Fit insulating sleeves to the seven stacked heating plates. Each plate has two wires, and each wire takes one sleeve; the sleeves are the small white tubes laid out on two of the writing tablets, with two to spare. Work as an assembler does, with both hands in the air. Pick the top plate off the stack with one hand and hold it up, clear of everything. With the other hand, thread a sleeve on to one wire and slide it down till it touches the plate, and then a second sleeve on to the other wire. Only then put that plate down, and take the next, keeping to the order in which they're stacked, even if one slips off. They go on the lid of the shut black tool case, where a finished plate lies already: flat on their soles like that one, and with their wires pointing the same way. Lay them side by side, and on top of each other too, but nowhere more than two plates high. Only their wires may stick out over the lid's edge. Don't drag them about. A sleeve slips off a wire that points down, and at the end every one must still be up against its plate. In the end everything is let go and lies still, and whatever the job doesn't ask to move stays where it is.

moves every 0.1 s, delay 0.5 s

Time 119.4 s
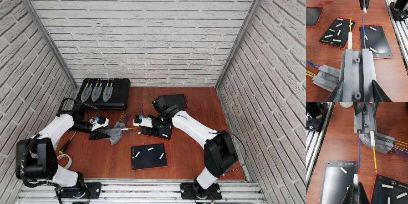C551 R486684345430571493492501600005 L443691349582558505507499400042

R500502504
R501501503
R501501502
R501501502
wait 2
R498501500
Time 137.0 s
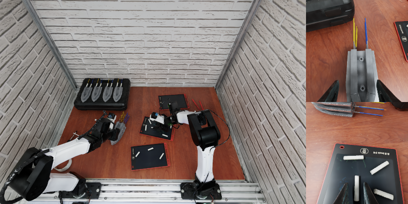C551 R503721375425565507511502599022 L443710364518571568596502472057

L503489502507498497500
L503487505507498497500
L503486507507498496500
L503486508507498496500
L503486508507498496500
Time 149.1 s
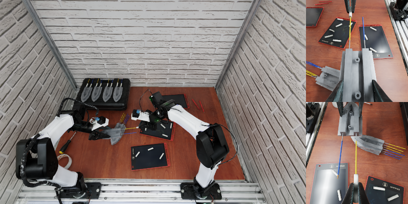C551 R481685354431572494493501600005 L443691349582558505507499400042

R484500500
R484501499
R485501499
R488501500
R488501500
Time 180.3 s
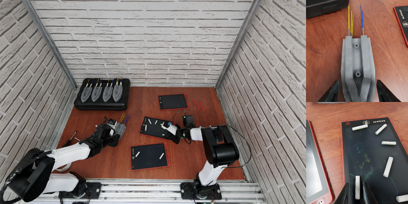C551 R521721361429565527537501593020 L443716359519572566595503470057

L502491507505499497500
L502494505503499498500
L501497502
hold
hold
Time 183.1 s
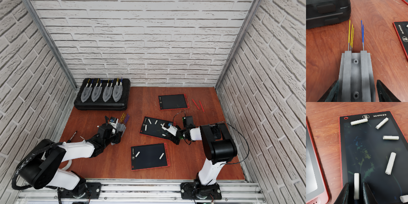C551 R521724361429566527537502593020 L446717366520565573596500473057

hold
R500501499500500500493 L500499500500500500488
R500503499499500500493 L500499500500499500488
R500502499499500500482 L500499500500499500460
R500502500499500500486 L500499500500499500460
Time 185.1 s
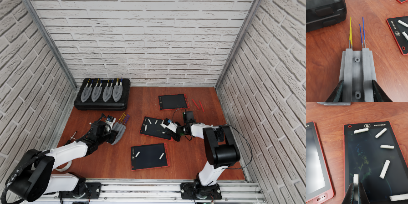C551 R520713362429567521529501596005 L442710363535568565589498454042

R470459484500488498496 L511470483506535495490
R470458485500488498496 L510471481506535495490
R472462486500490498496 L509474479505535494490
R475467487500491498496 L509478476504535494490
R476475487499492498496 L508479474503535493490
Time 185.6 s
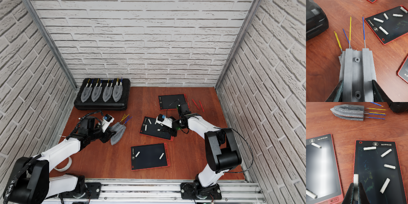C551 R510700359428569509513501599005 L442704360556566550569497428042

R478480488498492498496 L508479474503533493490
R483486491498494498496 L509481477502526493490
R485488493499496499496 L508481476501524492490
R486489494500497499496 L507481476500522492490
R485488495500497500496 L506481480500520492490
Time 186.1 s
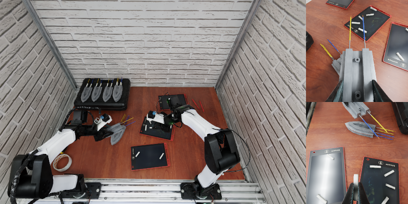C551 R499689356429571500500500600005 L441698356571564529539499408042

R488488497 L507483483500515492490
R489489498 L507485485499510492490
R489490498 L507486488498506492490
R488489498 L506487492498503492490
R487489499 L506486495498502492490
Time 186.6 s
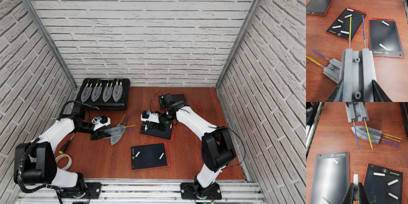C551 R494687354431572495495501600005 L441695352576563513516501401042

R487489500 L507487495498501492490
R488489500 L506488496498500493490
R490489501 L505492497498500494490
R492488502 L503494498499500496490
R493488502503500502496 L502496500
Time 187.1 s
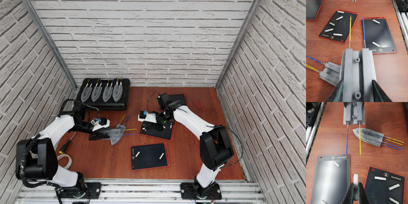C551 R491687354431572494494502600005 L441694349578563506507501400042

R493488502503500502496
R493488502503499502496
R494489501502500502496
R497492501
R499497499
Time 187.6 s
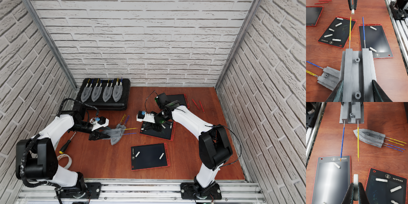C551 R490687353432573493494503600005 L443691348582557505507499400042

R500497499
R500498499
R500498499
R500498499
R500498499
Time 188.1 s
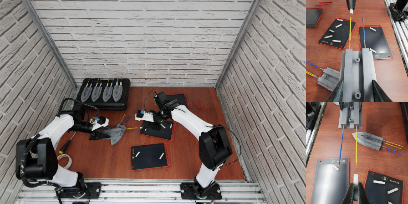C551 R488685354431572495494502600005 L443691348582557505507499400042

R500498499
R500498499
R500498499
R500498499
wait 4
R498501500
R495501500
R493501501
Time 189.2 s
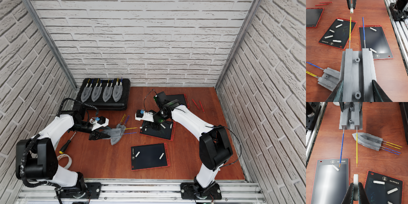C551 R488684354431572495494501600005 L443691349582557505507499400042

R492501502
R494502503
R496502505
R498503505
R499503505
R499503505
R499503505
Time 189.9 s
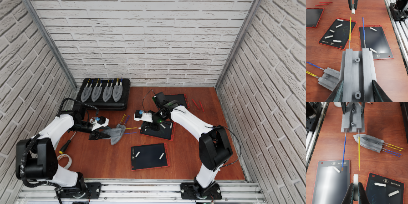C551 R486684353430571494493501600005 L443691349582557505507499400042

R499503505
R499505504
R500506502
R501505501
hold
hold
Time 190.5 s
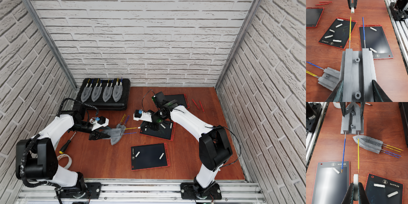C551 R486683353430571495494500600005 L443691349582557505507499400042

hold
R498501500
R495501500
R493501500
R494501500
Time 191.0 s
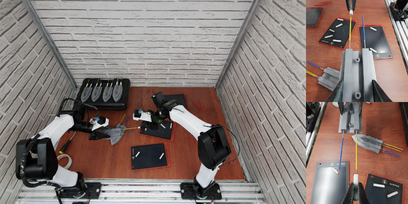C551 R485685354431572495494501600005 L443691349582557505507499400042

R495499500
R497498500
R497498500
R498498500
R498498500
R498499499
hold
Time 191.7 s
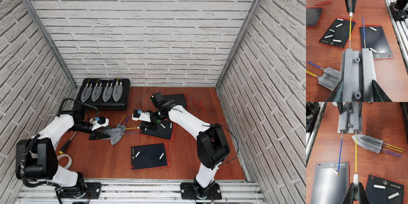C551 R484685354431572495494502600005 L443691349582557505507499400042

hold
hold
hold
R487502499
R474503498
R463504497
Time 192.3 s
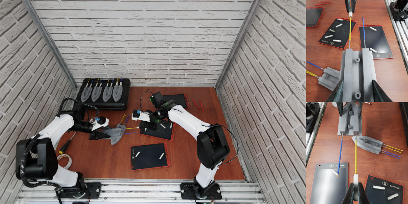C551 R484685354431572495494501600005 L443691349582557505507499400042

R463503499
R468502501
R477499501
R481499501
R484499501
R484500500
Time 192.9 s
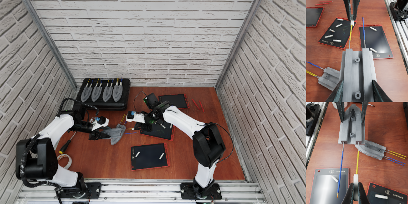C551 R475687353432573494493502600005 L443691349581558505507499400042

R486500500
R489500500
R489499501
R489500501
R489500500
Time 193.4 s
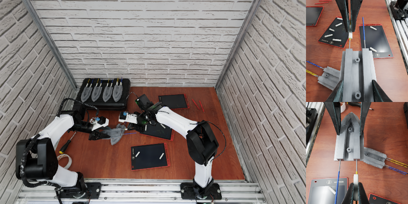C551 R466687353431572495494501600005 L442691349581558505507499400042

R492500501
R495499501
R497499501
R498499501
R498499501
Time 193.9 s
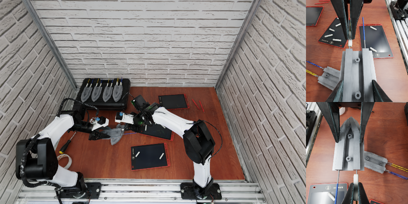C551 R462688352431572495494502600005 L442691349581558505507499400042

R498499501
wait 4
R499499500500499500514
R499499500500499500513
R499500500500499500510
R502501498
R502501498
R502501498
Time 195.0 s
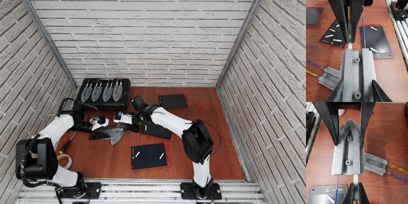C551 R461688353431572495494501600007 L442691349582558506507499400042

R511490499
R520478500
R534475501500504501500
R544472503501508502500
R552473502502512503500
R539480500501509503500
R537490501500511502500
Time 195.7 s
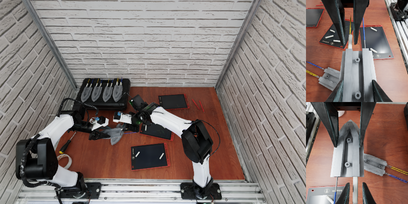C551 R462687352432573494493502600017 L443691349582557506507499400042

R538497505500513502500
R546500507499516502500
R536494508501514503500
R532498513503514503500
R531507517503515503500
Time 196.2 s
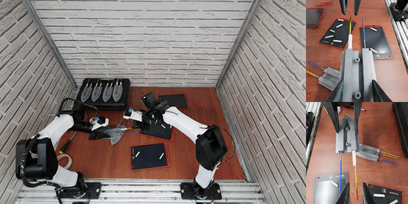C551 R477681353430572503505500600017 L443691349582557505507499400042

R537517520502517502500
R530511519503515502500
R525510521504515502500
R522511524505515503500
R526519527505517503500
